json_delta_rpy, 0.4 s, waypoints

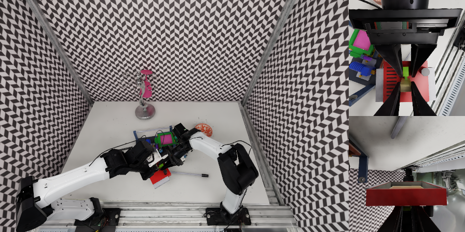R 191 5 137, -44 76 -48, -87 -50 0, 21. L 178 32 154, 26 -45 -86, -87 -50 0, 20. Camera -107 -60 880, 63 0 -77, 0 -100 -1

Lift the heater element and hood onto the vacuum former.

{"right": {"position": {"x": 8.2, "y": -12.9, "z": 5.9}, "rotation": {"roll": -0.5, "pitch": 0.0, "yaw": -0.6}, "grip": 0.23}, "left": {"position": {"x": -3.3, "y": 4.2, "z": -3.3}, "rotation": {"roll": 1.3, "pitch": 0.9, "yaw": 0.0}, "grip": 0.08}}
